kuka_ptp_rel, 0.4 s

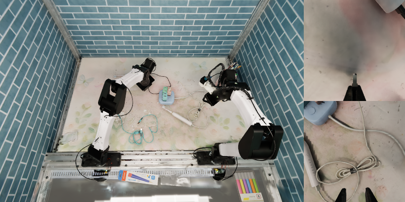R joints -1 78 60 -52 -15 -36, 296 -267 146, 33 25 -91, 61 -80 0, 25. L joints -28 134 107 -45 -3 -69, 462 62 31, 30 -11 -95, 62 -74 27, 6. Camera -157 50 930, 49 -2 -87, -2 -100 1

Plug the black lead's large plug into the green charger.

R: GRIP(24.1)
L: PTP_REL {A1 0.41, A2 1.42, A3 11.99, A4 -11.57, A5 12.59, A6 -11.23}
L: GRIP(0.0)
